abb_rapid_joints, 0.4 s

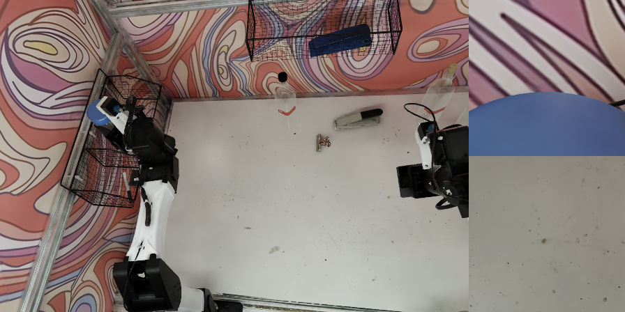R joints 15 83 96 -75 3 5, 318 -228 292, 46 7 -88, 16 -99 0, 85. L joints 9 90 77 22 -57 9, 413 508 422, 41 91 8, 91 -41 -3, 60. Camera -7 2 1064, 43 23 -88, 10 -97 -21
T_ROB_R: MoveAbsJ [15.4,82.9,96.3,-75.1,3.2,5.3], vmax, fine, tool0;
T_ROB_R: g_MoveTo 85.2;
T_ROB_L: MoveAbsJ [8.9,89.9,77.1,21.9,-56.6,9.3], vmax, fine, tool0;
T_ROB_L: g_MoveTo 60.2;

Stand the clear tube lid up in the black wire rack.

T_ROB_R: g_MoveTo 86.1;
T_ROB_L: MoveAbsJ [9.0,90.1,77.0,20.9,-56.7,8.9], vmax, fine, tool0;
T_ROB_L: g_MoveTo 89.9;
